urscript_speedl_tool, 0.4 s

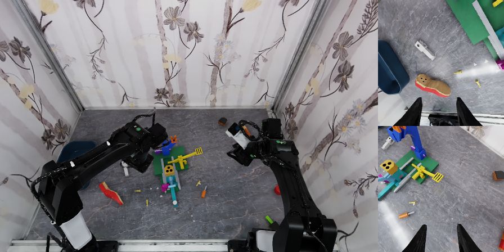R 169 687 442, -54 71 45, 64 -1 77, 36. L -214 731 405, -31 94 17, 85 35 -39, 42. Camera 903, 0 77 64, 100 0 0

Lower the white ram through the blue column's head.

speedl(in_tool([0.000, 0.000, 0.000, 0.00, 0.00, 0.00]), a=5) # right
rq_move(150) # right
speedl(in_tool([0.038, -0.089, 0.048, -0.30, -0.27, -0.61]), a=5) # left
rq_move(134) # left
